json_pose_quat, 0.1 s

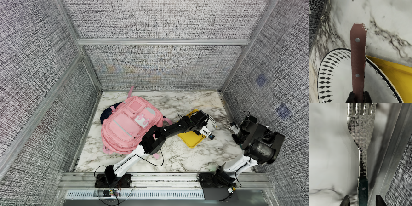R 234 -531 18, 3 -28 -96, 15 -95 28, 30. L 316 -297 59, 19 -69 -70, -51 53 -67, 10. Camera -127 65 886, 64 0 -77, 0 -100 0
{"right": {"position": [0.234, -0.531, 0.018], "rotation": [0.142, 0.987, 0.077, 0.004], "gripper": 0.030}, "left": {"position": [0.316, -0.297, 0.059], "rotation": [0.019, 0.285, -0.875, 0.390], "gripper": 0.010}}

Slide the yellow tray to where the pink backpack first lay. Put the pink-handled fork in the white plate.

{"right": {"position": [0.233, -0.532, 0.016], "rotation": [0.143, 0.987, 0.075, 0.000]}, "left": {"position": [0.315, -0.295, 0.053], "rotation": [0.019, 0.288, -0.877, 0.385], "gripper": 0.000}}
